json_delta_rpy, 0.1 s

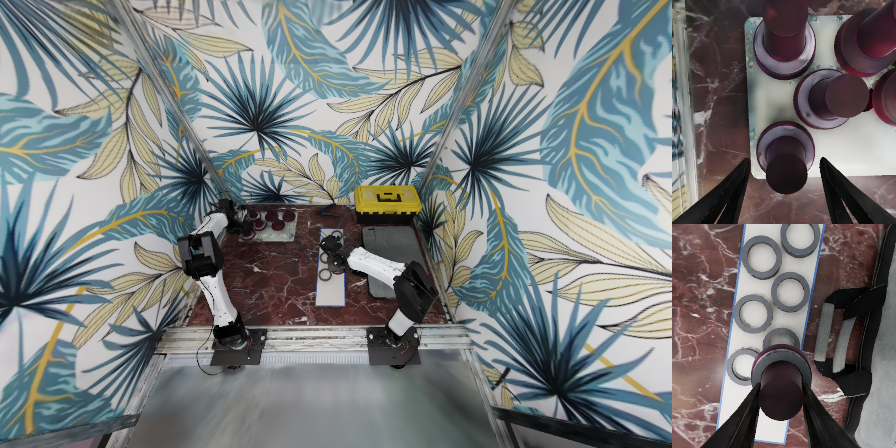R 279 -86 93, 35 4 -93, 15 -99 2, 40. L 495 408 57, 37 -2 -93, -2 -100 1, 70. Camera -110 -56 888, 62 -2 -79, -2 -100 2

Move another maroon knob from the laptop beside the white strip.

{"right": {"position": {"x": 2.0, "y": -13.7, "z": -0.1}, "rotation": {"roll": 0.0, "pitch": 0.0, "yaw": -0.1}, "grip": 0.00}, "left": {"position": {"x": -0.1, "y": -0.3, "z": -2.6}, "rotation": {"roll": -0.3, "pitch": 0.2, "yaw": 0.3}, "grip": 0.70}}
